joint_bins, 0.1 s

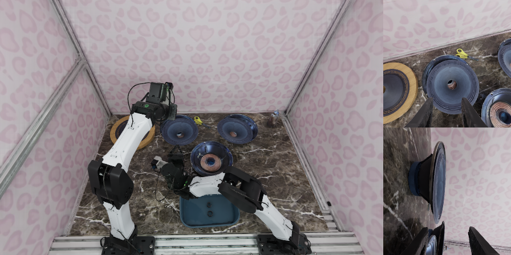R joints 63 136 85 36 65 -79, 384 121 124, 99 -3 -12, 12 5 99, 49. L joints -18 106 110 -46 -1 -3, 493 148 292, 70 -22 -68, -27 -96 3, 37. Camera -118 65 906, 64 -1 -77, -2 -100 0

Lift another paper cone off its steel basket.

127 135 133 134 129 124 145 128 128 128 128 128 127 110
